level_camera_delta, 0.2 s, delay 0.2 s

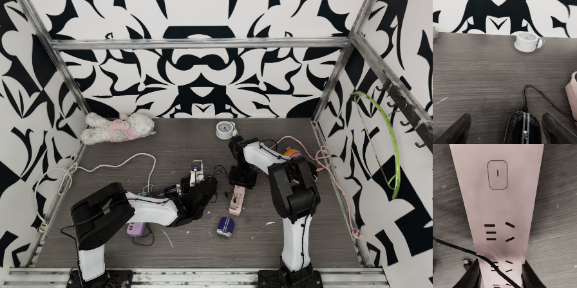R 99 860 466, -4 100 -5, 96 2 -27, 43. L -58 800 482, 6 37 93, 100 -6 -4, 76. Camera 891, 0 78 63, 100 0 0

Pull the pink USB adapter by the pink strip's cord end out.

R519508483498485499457 L500500500500500500501
